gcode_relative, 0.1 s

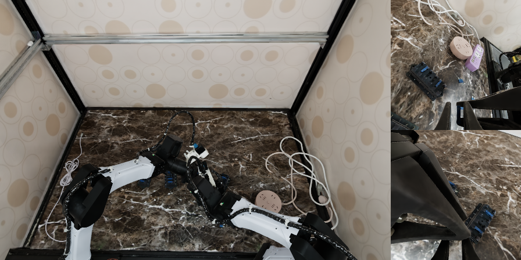R 275 -121 116, 73 6 -68, 20 -97 13, 16. L 297 -114 126, -18 -87 -45, -83 -11 54, 15. Camera -100 -74 929, 62 -1 -79, -2 -100 -1

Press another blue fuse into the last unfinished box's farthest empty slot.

T1 G91 G1 X0.0 Y0.0 Z0.0 A0.0 B0.0 C0.0 S9.8
T2 G91 G1 X0.0 Y0.0 Z0.0 A0.0 B0.0 C0.0 S15.8
